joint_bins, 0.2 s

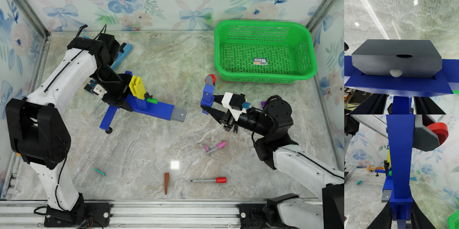R joints 15 77 25 50 -50 -13, 298 -94 227, 43 90 -3, 89 -41 19, 30. L joints -14 116 100 -79 27 -84, 343 141 134, -19 -43 -88, 94 -34 -3, 47. Camera -2 0 844, 39 1 -92, 0 -100 -1

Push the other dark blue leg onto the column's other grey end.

128 128 128 127 128 128 0 128 128 128 128 128 128 14
